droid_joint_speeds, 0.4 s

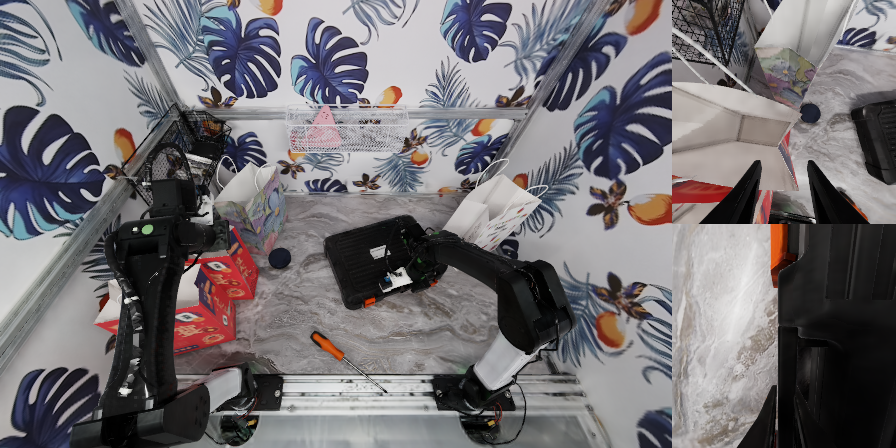R joints 21 103 68 -55 -14 -89, 282 -155 46, -8 23 -97, 94 34 0, 15. L joints 9 73 91 -72 0 0, 297 354 306, 57 11 -82, 17 -99 -1, 49. Camera -55 58 798, 63 0 -78, 0 -100 0

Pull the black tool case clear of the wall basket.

[0.02, 0.01, -0.05, 0.06, 0.00, 0.04, 0.73, 0.00, 0.00, 0.00, 0.00, 0.00, 0.00, 0.47]
